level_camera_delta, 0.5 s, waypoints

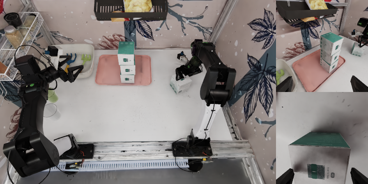R 280 757 576, -17 98 6, 90 13 42, 88. L -289 548 496, 66 19 73, 74 -2 -67, 88. Camera 867, 0 85 53, 100 -1 0

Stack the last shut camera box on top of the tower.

R490501495500500500501 L500500500499500500501
